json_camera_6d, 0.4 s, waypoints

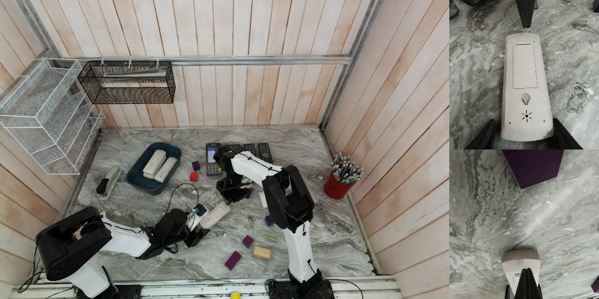R 15 204 936, -13 75 65, 63 57 -53, 0. L -85 283 908, 60 2 80, 64 59 -49, 60. Camera 891, -1 -64 -77
{"right": {"position": [0.015, 0.204, 0.936], "rotation": [0.764, -0.348, 0.544, 0.633, 0.567, -0.527], "gripper": 0.000}, "left": {"position": [-0.085, 0.283, 0.908], "rotation": [0.482, -0.805, -0.347, 0.635, 0.593, -0.495], "gripper": 0.060}}

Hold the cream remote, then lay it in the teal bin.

{"right": {"position": [0.009, 0.201, 0.931], "rotation": [0.761, -0.353, 0.544, 0.633, 0.589, -0.503], "gripper": 0.000}, "left": {"position": [-0.085, 0.283, 0.908], "rotation": [0.481, -0.805, -0.346, 0.636, 0.593, -0.495], "gripper": 0.060}}
